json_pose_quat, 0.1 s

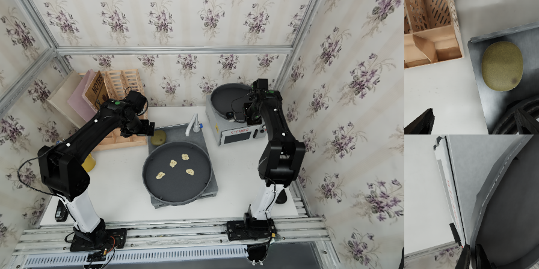R 431 -334 206, 42 4 -91, 90 6 42, 5. L 390 151 184, 33 -2 -94, -6 -100 0, 87. Camera -151 -71 844, 62 -6 -78, -7 -100 2
{"right": {"position": [0.431, -0.334, 0.206], "rotation": [0.144, 0.666, 0.714, 0.161], "gripper": 0.005}, "left": {"position": [0.390, 0.151, 0.184], "rotation": [0.007, 0.985, -0.030, 0.170], "gripper": 0.087}}

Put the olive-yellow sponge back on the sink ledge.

{"right": {"position": [0.431, -0.337, 0.189], "rotation": [0.133, 0.671, 0.714, 0.147], "gripper": 0.000}}
